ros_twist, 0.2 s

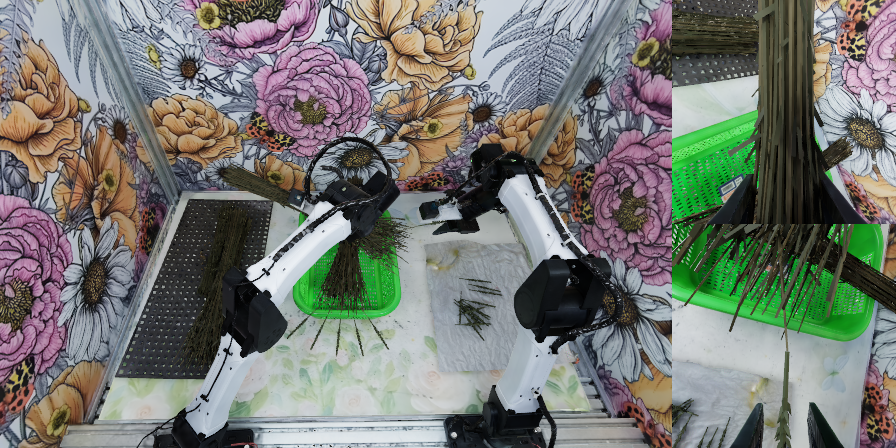R 408 -228 220, 22 46 -86, 93 15 33, 32. L 428 45 251, 69 37 -62, 72 -42 55, 45. Camera -134 60 865, 65 -5 -76, -6 -100 2

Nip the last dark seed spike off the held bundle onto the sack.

right_twist: {linear: {x: -0.001, y: -0.002, z: 0.001}, angular: {x: -0.01, y: 0.00, z: -0.02}}
right_gripper: {position: 0.032}
left_twist: {linear: {x: 0.000, y: 0.000, z: 0.000}, angular: {x: 0.00, y: 0.00, z: 0.00}}
left_gripper: {position: 0.002}
